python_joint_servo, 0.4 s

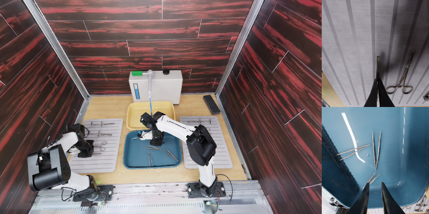R joints 46 111 89 -70 0 -31, 242 -46 97, -3 -2 -100, 98 -21 -2, 24. L joints 18 85 43 -48 1 -73, 215 373 32, 2 -1 -100, 100 1 2, 4. Camera -125 -57 894, 63 -1 -77, -3 -100 0
right.servo_j([0.806, 1.929, 1.552, -1.221, -0.004, -0.545])
right.gripper.move(0.024)
left.servo_j([0.306, 1.479, 0.759, -0.830, 0.016, -1.268])
left.gripper.move(0.004)

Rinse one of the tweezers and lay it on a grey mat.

right.servo_j([0.815, 1.937, 1.579, -1.222, 0.004, -0.537])
left.servo_j([0.313, 1.479, 0.722, -0.820, 0.000, -1.261])
left.gripper.move(0.000)
